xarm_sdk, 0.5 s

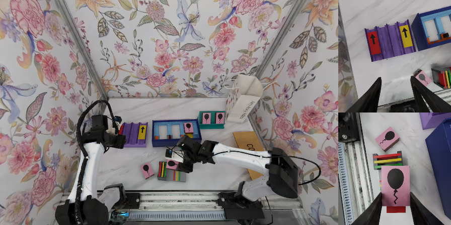R 152 6 108, 6 45 -89, 98 -18 -2, 53. L 251 319 191, 47 -10 -88, -20 -98 0, 61. Camera -135 57 881, 64 0 -77, -1 -100 0
right.set_servo_cartesian([151.6, 5.8, 108.1, -178.5, -27.1, 79.1])
right.set_gripper_position(483)
left.set_servo_cartesian([251.5, 318.6, 191.0, -179.9, -28.7, -11.8])
left.set_gripper_position(555)

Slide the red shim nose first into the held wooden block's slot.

right.set_servo_cartesian([271.0, 51.7, 149.3, -179.8, -22.3, 38.9])
right.set_gripper_position(366)
left.set_servo_cartesian([251.7, 318.4, 190.8, -179.9, -28.7, -11.8])
left.set_gripper_position(562)
